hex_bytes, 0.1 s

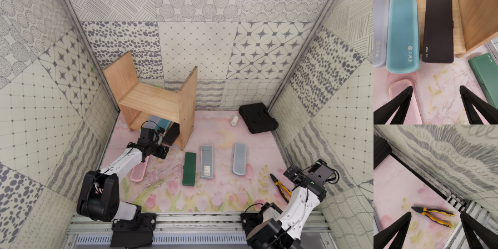R 547 746 276, 50 76 42, 64 0 -77, 92. L -146 790 468, 25 81 53, 90 0 -44, 89. Camera 898, 0 78 63, 100 -1 0

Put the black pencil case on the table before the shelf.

8008008008008008000008037FF8057F67FB7FF042
